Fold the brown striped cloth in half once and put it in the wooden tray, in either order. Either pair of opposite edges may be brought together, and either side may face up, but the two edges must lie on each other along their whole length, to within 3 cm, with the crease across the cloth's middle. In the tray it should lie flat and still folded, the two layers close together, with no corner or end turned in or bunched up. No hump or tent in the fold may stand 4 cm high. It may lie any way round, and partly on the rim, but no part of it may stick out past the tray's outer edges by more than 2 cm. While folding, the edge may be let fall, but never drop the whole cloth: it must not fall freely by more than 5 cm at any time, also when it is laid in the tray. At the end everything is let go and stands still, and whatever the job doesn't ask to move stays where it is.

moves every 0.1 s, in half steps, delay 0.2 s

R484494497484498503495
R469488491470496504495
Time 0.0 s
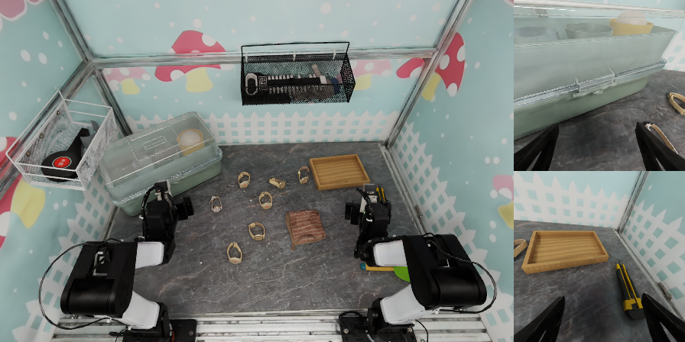C551 R592694378527533590596481479090 L424690383488533594599495514091

R455476490457494507493
R451478488451496508495
R454506474439498507493
R457528462431498506495
R459532457429498504492
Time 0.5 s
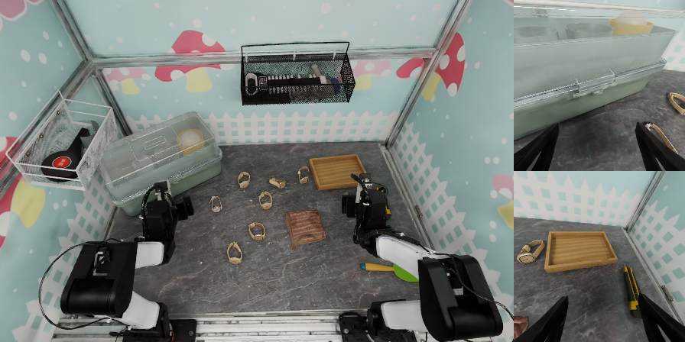C551 R584686380520546586597482487081 L424690383488533594599495514091

R459526457431498504495
R455530456433498505493
R454532454433496507495
R454532454435496507492
R454530454435496507495
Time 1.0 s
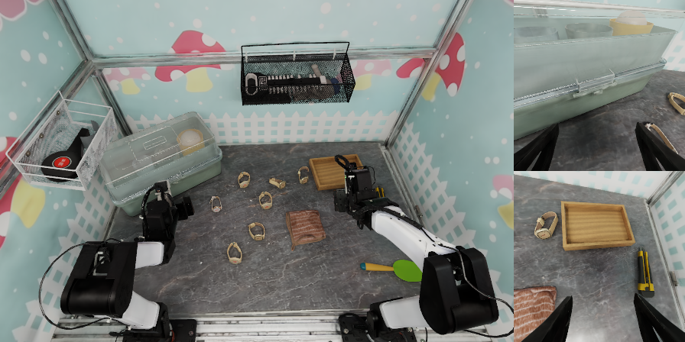C551 R574687377515577562598482498069 L424690383488533594599495514091

R450530454437496507493
R450530454437496507495
R454530454441496507492
R460526455445496506495
R467522457453498504500
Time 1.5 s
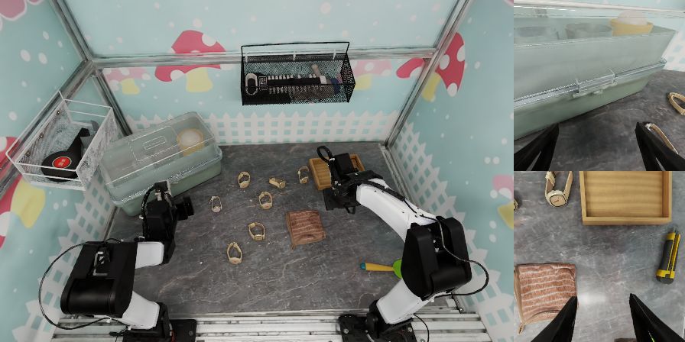C551 R564691374509594533599488508058 L424690383488533594599495514091

R477514462466498503500
R481510466472498502495
R482508470474498502495
R480508478476498502500
R480508480476498502500
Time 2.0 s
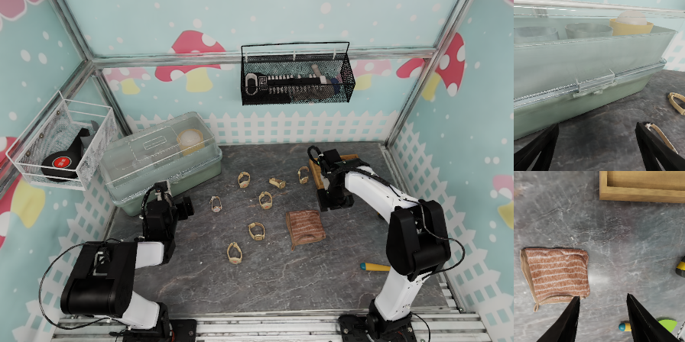C551 R559695371506599515599492512051 L424690383488533594599495514091

R480508476476498502500
R482508476474498502500
R486504477480500500500
R492502479484500499500
R496498480488500499500
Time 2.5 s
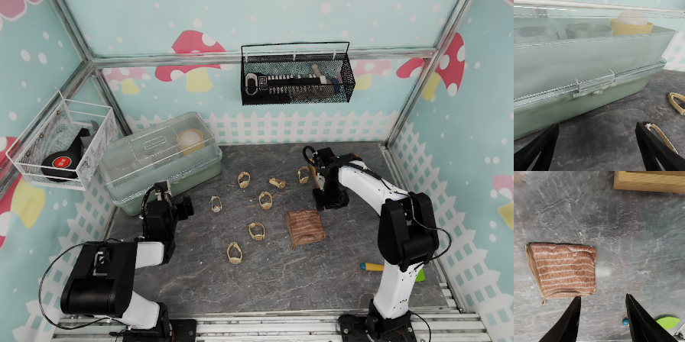C551 R556697371504600506599495514051 L424690383488533594599495514091

R495498484490500499500
R497498486492500499500
R497498488492500499500
R497500490494500500500
R499500492
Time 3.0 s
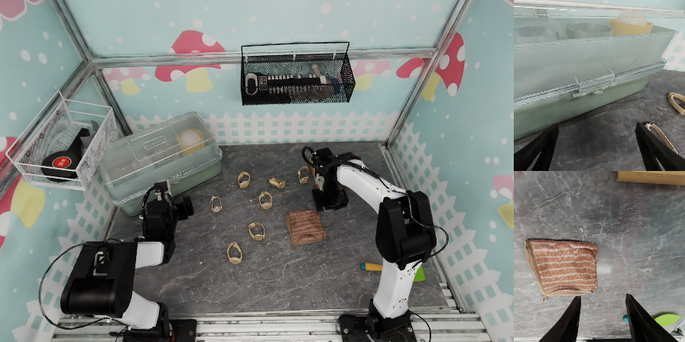C551 R556696369504600503599495514051 L424690383488533594599495514091

R498500494
hold
hold
hold
hold
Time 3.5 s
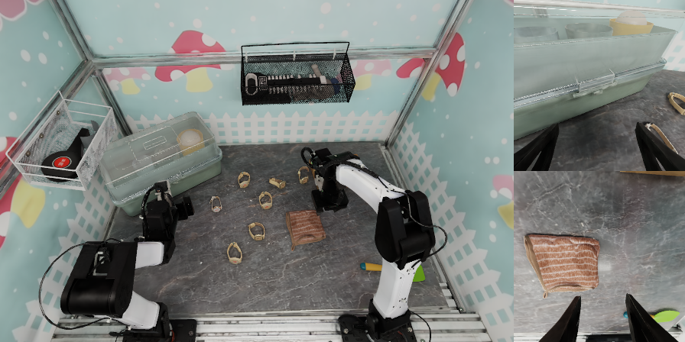C551 R556696368505600501599495514051 L424690383488533594599495514091

R494528502
R486552501
R488554501
R488562497
R492554501502502500500
R492550501
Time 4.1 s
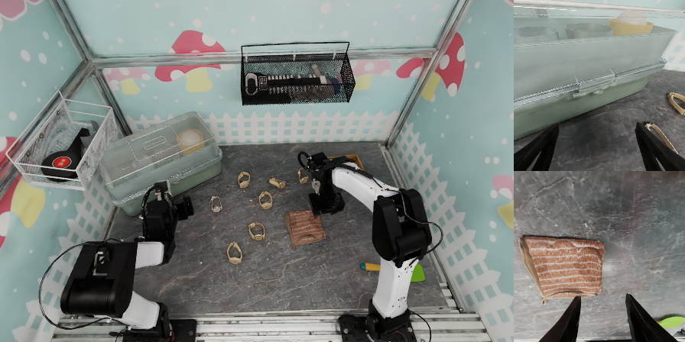C551 R553702368504600500599496515051 L424690383488533594599495514091

R494548500
R496542500
R500536498
R500528498
R502526496
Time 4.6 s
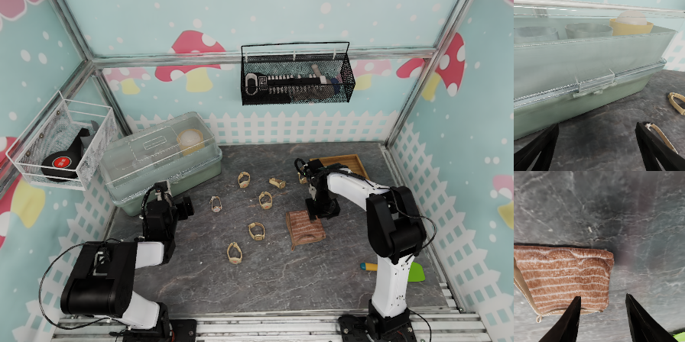C551 R552710368504600501599496514051 L424690383488533594599495514091

R502528496
R502532494
R503532492
R503526492
R503518492498500498460
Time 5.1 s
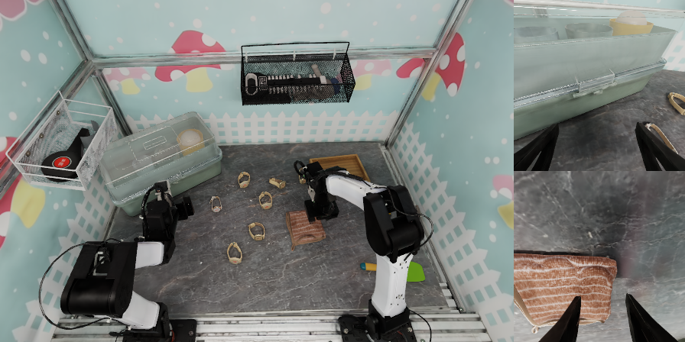C551 R552713369504600501599496514051 L424690383488533594599495514091

R503516492498500498460
R505516490498500498468
R505516490498500500488
R505514490498500500493
R505512490496500500493
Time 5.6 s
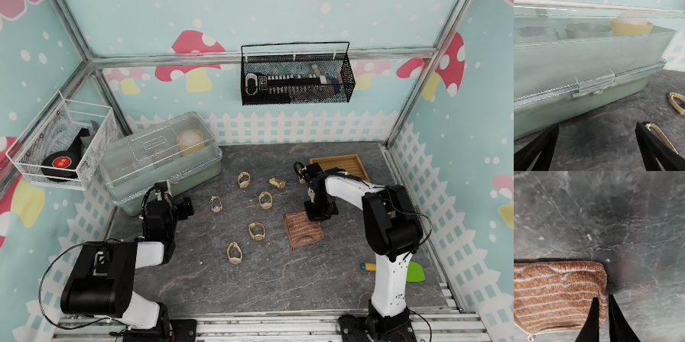C551 R552714369504600502599495513008 L424690383488533594599495514091

R505512490496500500493
R505512490
R505512490
R505512490
R505510490
R505510490
R505512490
R505510490
R505510490
R505510490
R505510490
R505512490
R505510490
R505510490
R524484496496486496493
R544458502498474494493
R560440507499460492493
R569422512501454492493
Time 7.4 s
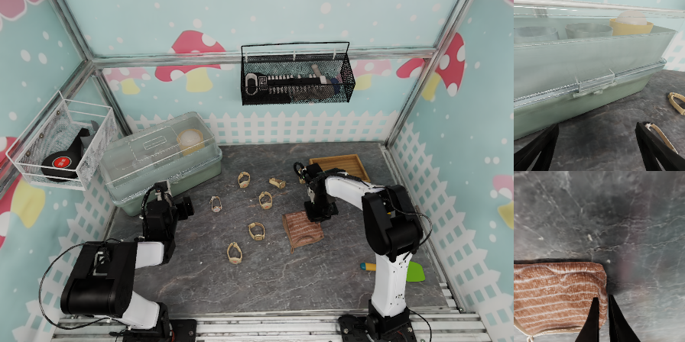C551 R552714369504600502598495518008 L424690383488533594599495514091

R566418525507448493493
R560420531511444493493
R558434533511440493493
R558446533509438493493
R555450535509438493493
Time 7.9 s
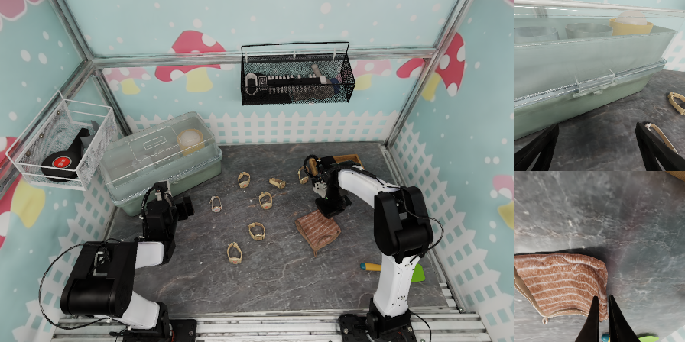C551 R563707371507600502591493540008 L424690383488533594599495514091

R553450538511438493493
R549452542513438493493
R546454546515438493493
R544456552517438493493
R544458556516438495493
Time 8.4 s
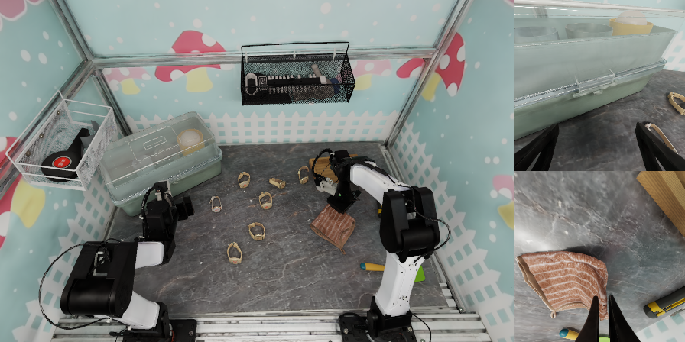C551 R573704376508600505570491571008 L424690383488533594599495514091

R539460559516438495493
R537464559516438495493
R529468561514438495493
R523474560512438497493
R517474566514440497493
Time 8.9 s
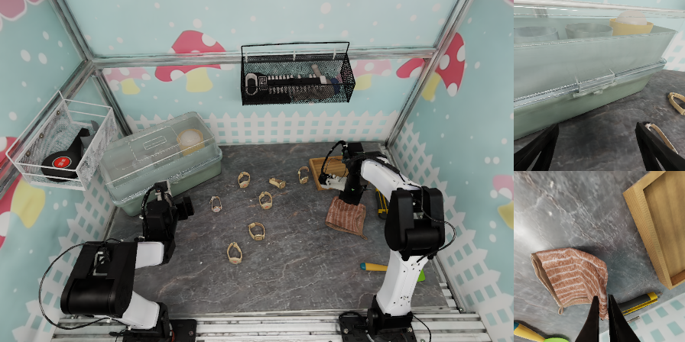C551 R580700384508599515542484589008 L424690383488533594599495514091

R515474567516442499493
R509472583522444500493
R504472595526448500493
R499474606532456501493
R495476608534464501493
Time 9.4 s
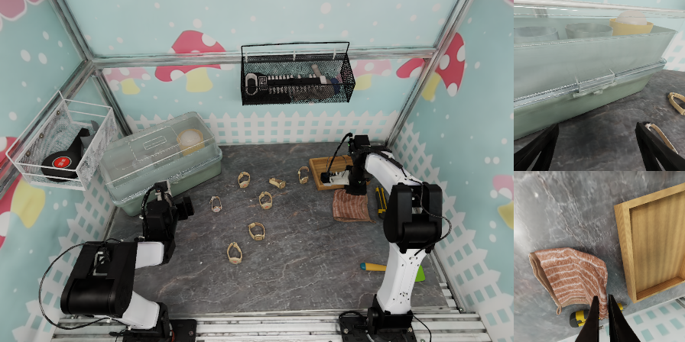C551 R582699396503597523511477597008 L424690383488533594599495514091

R496476598532472501493
R496476600532478501493
R495476604534480501493
R496476596532484503493
R496480596532488503493
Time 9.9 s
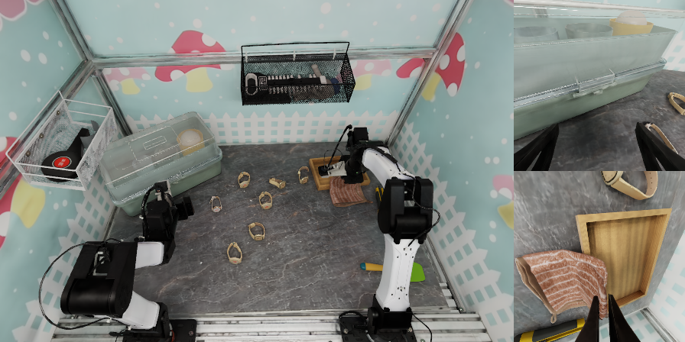C551 R580699412498593537495463593008 L424690383488533594599495514091

R496482592530492502493
R497480590530494502493
R498476568524496502493
R501474560524496502493
R501472556522496502493
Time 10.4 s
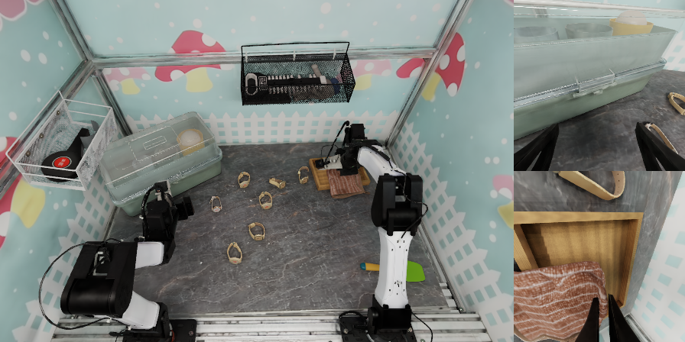C551 R579702425495588547492453588008 L424690383488533594599495514091

R501474556522498502493
R502474554520498502493
R502474548518498501493
R500472544518498501493
R501472542516498501493
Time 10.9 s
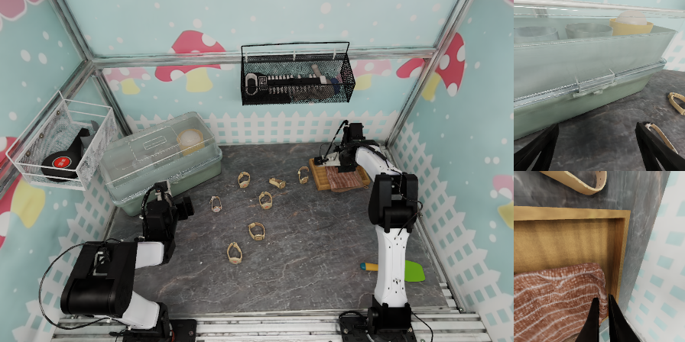C551 R579703431495585552492448585008 L424690383488533594599495514091

R501474540516498501493
R499474540516498501493
R500474530514498501493
R500474526512498501493
R500470524512498501493
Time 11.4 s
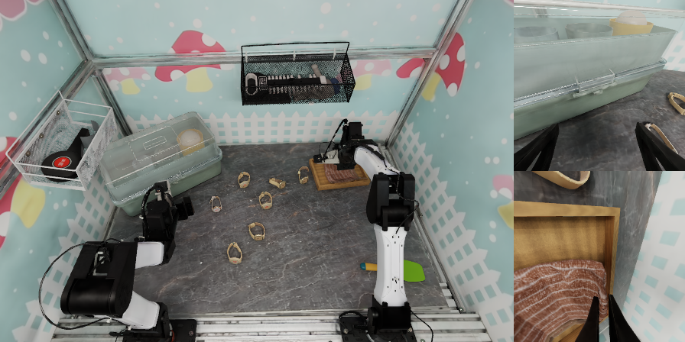C551 R579704435495584555492445583008 L424690383488533594599495514091

R500470524512498501493
R498472522510498501493
R498472522510498501493
R499476518510498501493
R499486510506498500493
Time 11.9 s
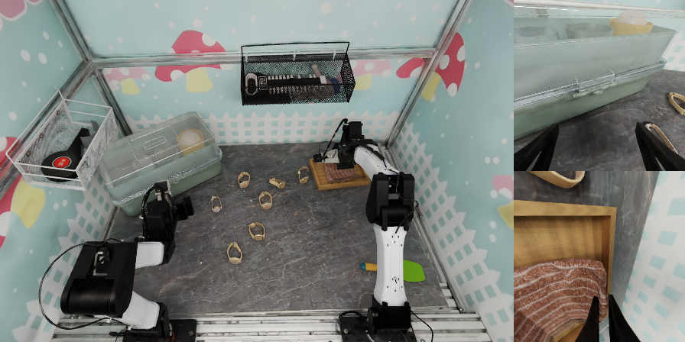C551 R579702436495582557492443582008 L424690383488533594599495514091

R502494504
hold
hold
hold
hold
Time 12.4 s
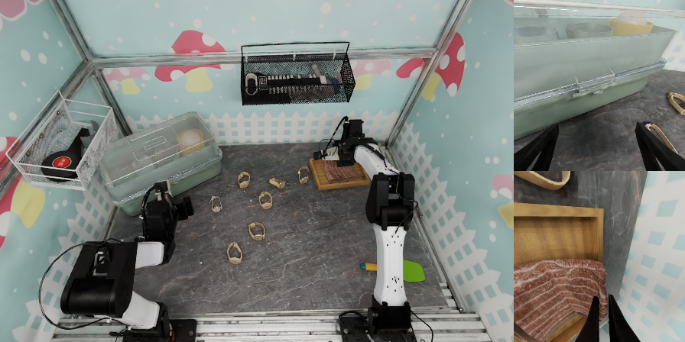C551 R579700438494581558492441580008 L424690383488533594599495514091

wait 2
R504484474
R506472446
R505472444
R505458438
R509454437510500501493
R513478417508500501493
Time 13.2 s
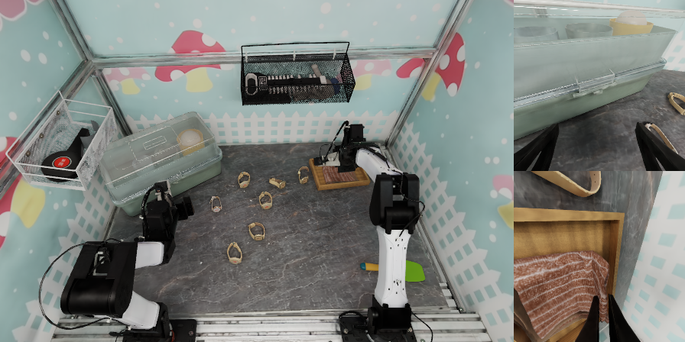C551 R578700430493582557491443582008 L424690383488533594599495514091

R515488419510500501493
R512490449510500501493
R509500463508500501493
R506506470508500501493
R507514462
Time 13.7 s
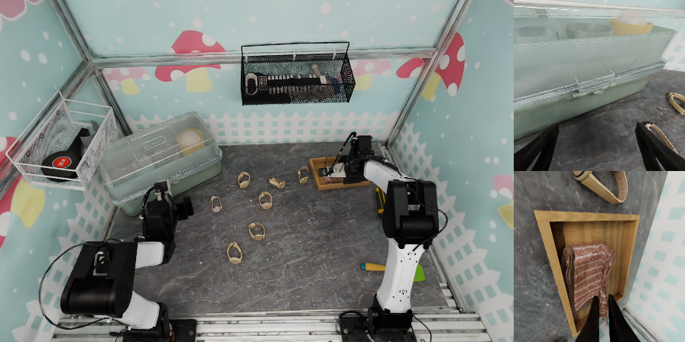C551 R580700417493581559491441580008 L424690383488533594599495514091

R507512464
R506510472
R506502478
R506500480
R506502480
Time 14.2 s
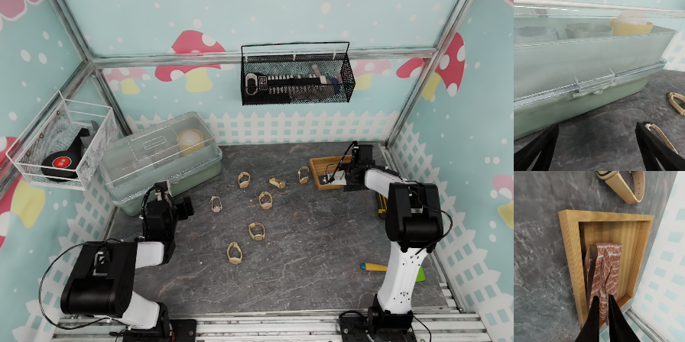C551 R580705412492580559491440580008 L424690383488533594599495514091

R506504478
R506506476
R506506476
R506504478
R506502480
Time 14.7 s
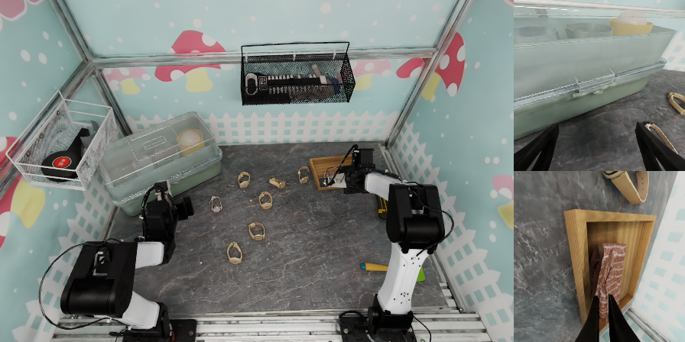C551 R581706411492579561491438578008 L424690383488533594599495514091

R506502478
R506502478
R505500482
R505500490
R505502492
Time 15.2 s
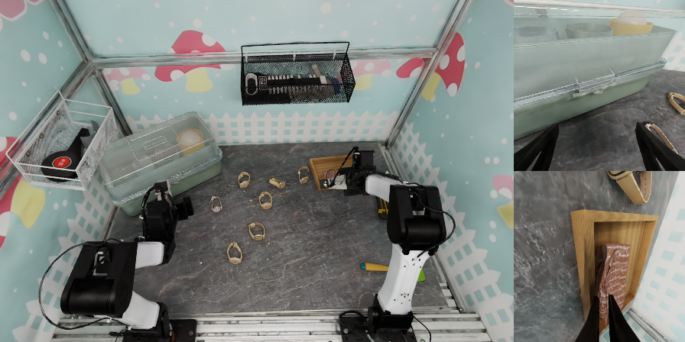C551 R581707410492579561491438578008 L424690383488533594599495514091

R502502494
R500502494
R500502496
hold
hold
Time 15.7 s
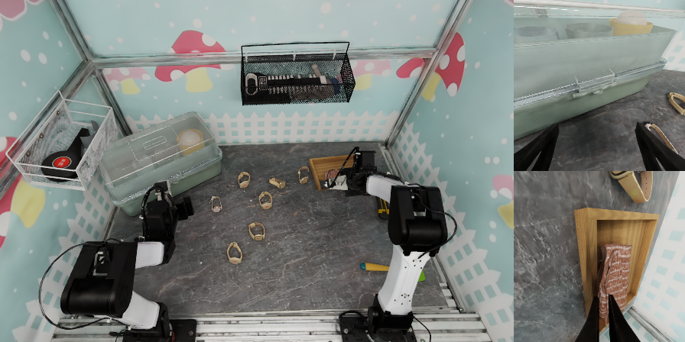C551 R581706409492579561491439579008 L424690383488533594599495514091

hold
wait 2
R500500500500502500514
R500500500500502500511
R500500500500500500508
R500496504
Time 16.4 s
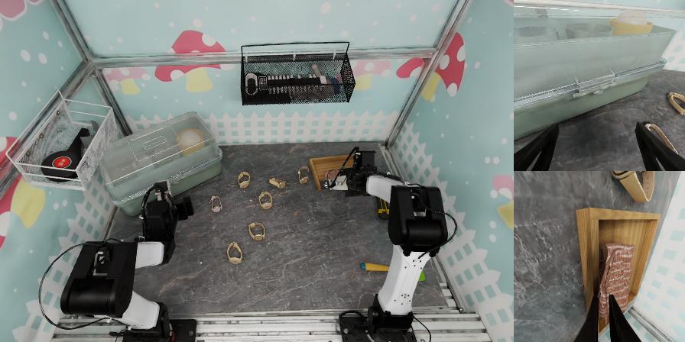C551 R581707408493580560491440579019 L424690383488533594599495514091

R500496506
R500496506
R501474490502500500507
R502454476502500500507
R503432466502500500512
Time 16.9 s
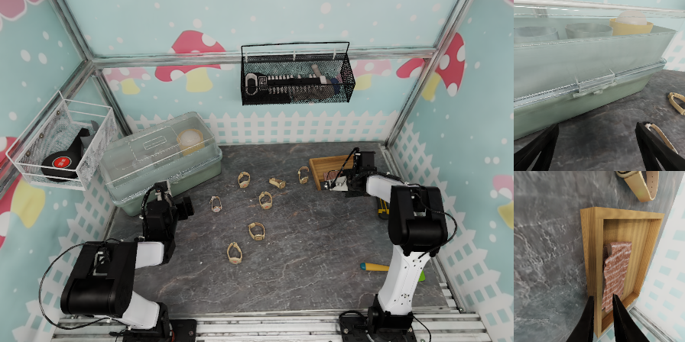C551 R581707408493580559491440580020 L424690383488533594599495514091

R505422466500500500508
R504424470498500500511
R502428472494500500508
R501450484496498500505
R500466494
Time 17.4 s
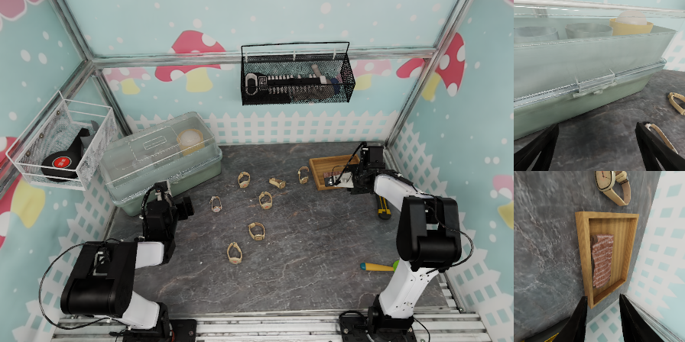C551 R582692402493579561492439579039 L424690383488533594599495514091

R500486498
R500496500
R500492504
R499490508
R499490508
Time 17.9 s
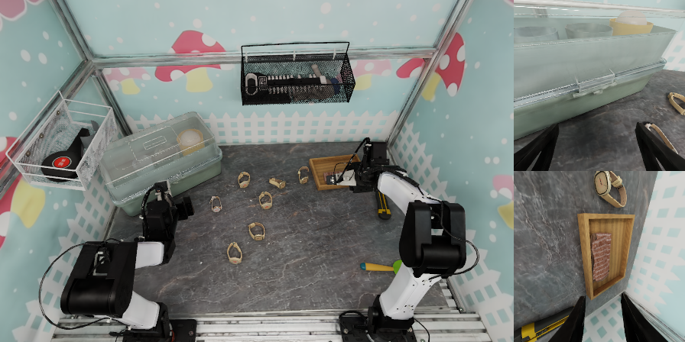C551 R582689400493580560492440580040 L424690383488533594599495514091

R499492508
R500498504
hold
hold
hold
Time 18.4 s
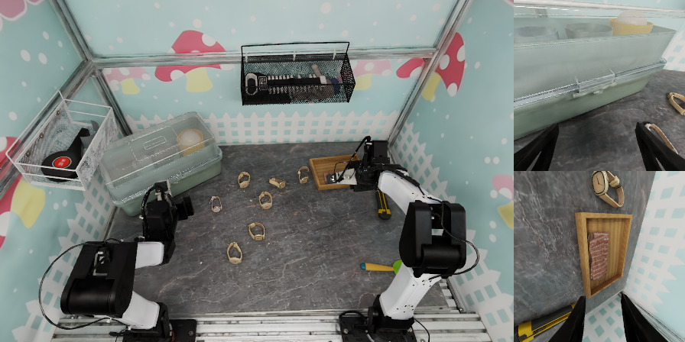C551 R582688401493579561491439579040 L424690383488533594599495514091

hold
hold
hold
hold
hold
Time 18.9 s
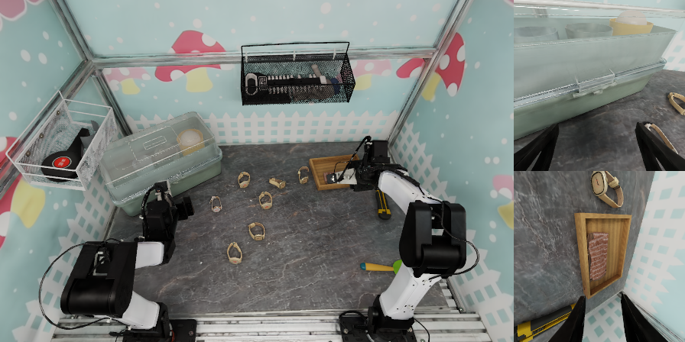C551 R582688401493579561491439579040 L424690383488533594599495514091

hold
hold
hold
hold
hold
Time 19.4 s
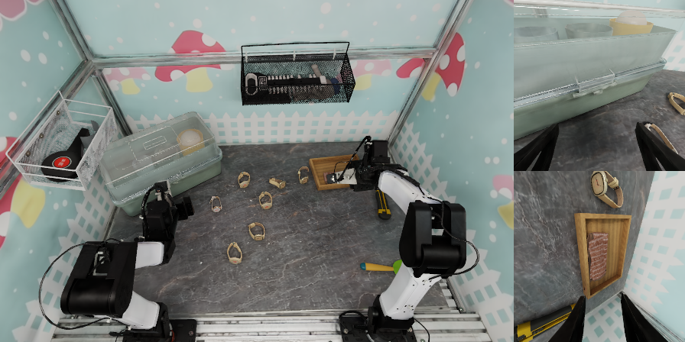C551 R582688401493579561491439579040 L424690383488533594599495514091

hold
hold
hold
hold
hold
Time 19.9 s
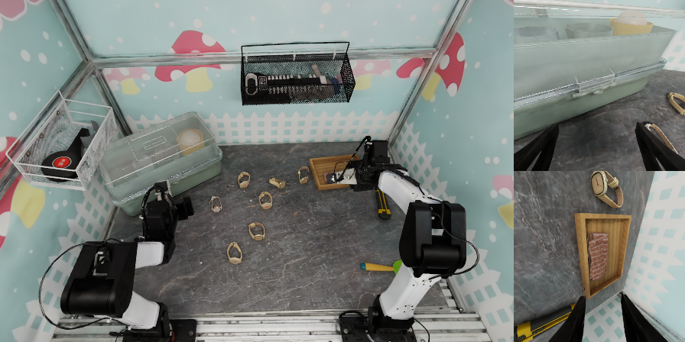C551 R582688401493579561491439579040 L424690383488533594599495514091

done
